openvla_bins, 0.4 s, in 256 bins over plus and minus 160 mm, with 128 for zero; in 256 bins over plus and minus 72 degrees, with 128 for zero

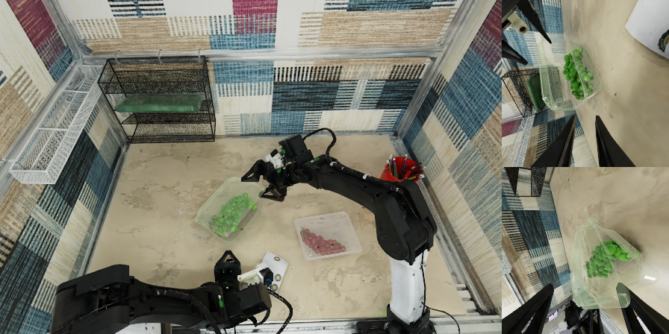R 11 61 889, -78 30 55, 61 58 55, 86. L -61 258 808, -5 -43 90, 5 90 43, 28. Camera 878, -2 -63 -78

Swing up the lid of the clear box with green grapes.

128 128 128 128 128 128 243 128 128 129 128 128 128 78
